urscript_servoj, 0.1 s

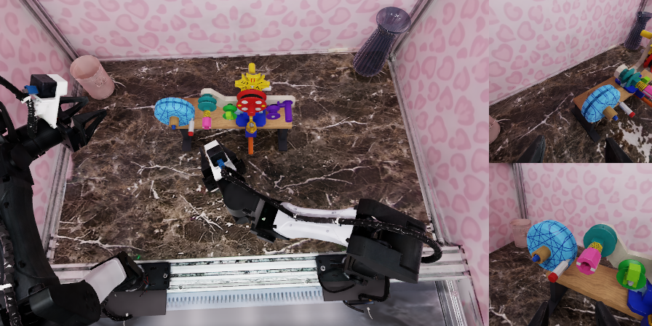R joints 66 97 48 45 42 0, 290 69 217, 90 42 -8, 42 -90 5, 41. L joints 26 73 75 -42 57 36, 344 310 334, 73 -58 -36, -62 -78 0, 50. Camera 5 -2 879, 34 -1 -94, -4 -100 0
servoj([1.1534, 1.7011, 0.8308, 0.7924, 0.7299, -0.0058]) # right
rq_move(143) # right
servoj([0.4576, 1.2767, 1.3065, -0.7390, 0.9867, 0.6301]) # left
rq_move(116) # left

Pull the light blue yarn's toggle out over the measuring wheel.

servoj([1.2290, 1.9205, 1.0826, 0.8505, 1.0746, -0.0360]) # right
rq_move(145) # right
servoj([0.5151, 1.4442, 1.5632, -1.2691, 1.0407, 1.0961]) # left
